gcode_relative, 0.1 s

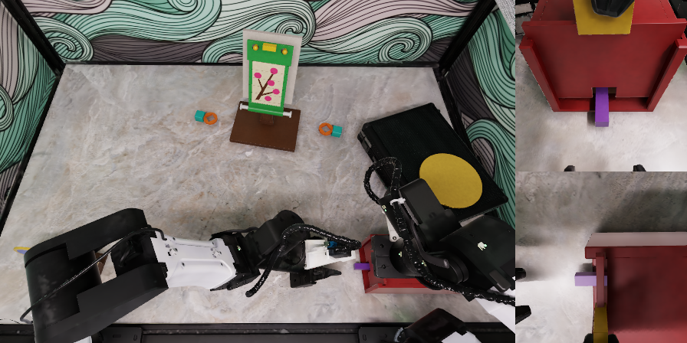R 148 -246 116, 21 1 -98, 0 -100 -1, 7. L 152 -167 49, 0 -87 -49, -100 0 0, 35. Camera 11 -5 708, 47 -1 -88, 0 -100 1

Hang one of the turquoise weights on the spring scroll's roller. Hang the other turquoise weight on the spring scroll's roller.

T1 G91 G1 X0.1 Y-0.4 Z-1.8 A0.0 B0.0 C0.0 S0.0
T2 G91 G1 X0.0 Y0.0 Z0.0 A0.0 B0.0 C0.0 S36.4
